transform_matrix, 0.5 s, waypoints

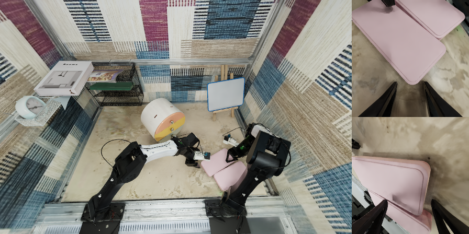R 241 -401 32, -21 39 -90, 40 -80 -44, 87. L 228 -203 14, -20 -60 -77, -95 30 2, 51. Camera -42 -62 800, 63 -1 -78, -3 -100 -1
right matrix: 0.891 0.404 -0.207 0.241 0.454 -0.800 0.392 -0.401 -0.007 -0.443 -0.896 0.032; gripper: 0.087
left matrix: -0.222 -0.954 -0.201 0.228 -0.742 0.299 -0.600 -0.203 0.632 0.016 -0.775 0.014; gripper: 0.051

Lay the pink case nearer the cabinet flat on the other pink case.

right matrix: 0.892 0.401 -0.206 0.242 0.451 -0.802 0.393 -0.401 -0.008 -0.443 -0.896 0.032; gripper: 0.088
left matrix: -0.225 -0.954 -0.198 0.227 -0.745 0.299 -0.597 -0.203 0.629 0.014 -0.778 0.012; gripper: 0.050
